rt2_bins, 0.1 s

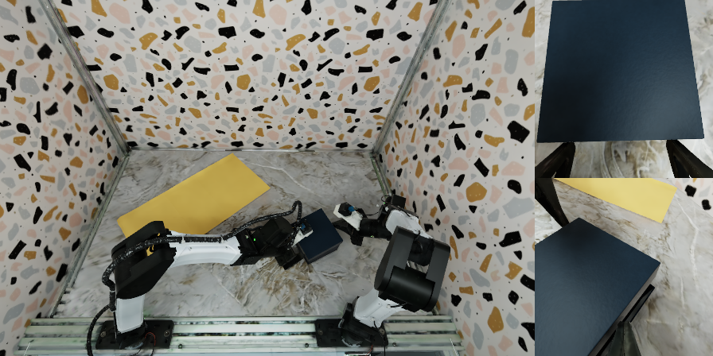R 297 -293 105, 41 72 -56, 90 -41 14, 0. L 237 -154 84, 38 -63 -68, -89 -44 -10, 83. Camera -145 -44 875, 64 -3 -77, -1 -100 2

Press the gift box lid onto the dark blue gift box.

0 128 128 123 128 128 128 255 128 128 124 126 126 127 27
